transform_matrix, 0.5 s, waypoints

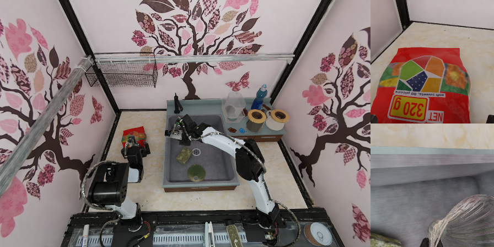R 411 91 113, 42 41 -81, 90 -10 42, 7. L 384 354 86, 90 29 -32, 29 -96 -4, 95. Camera -126 62 885, 64 -1 -77, -2 -100 -1
right matrix: -0.089 0.902 0.422 0.411 0.905 -0.105 0.413 0.091 0.417 0.419 -0.807 0.113; gripper: 0.007
left matrix: 0.320 0.288 0.903 0.384 0.055 -0.957 0.285 0.354 0.946 -0.042 -0.322 0.086; gripper: 0.095

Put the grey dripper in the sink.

right matrix: -0.158 0.893 0.421 0.414 0.886 -0.060 0.459 0.108 0.436 0.446 -0.782 0.081; gripper: 0.000
left matrix: 0.320 0.288 0.903 0.384 0.055 -0.957 0.286 0.354 0.946 -0.042 -0.322 0.086
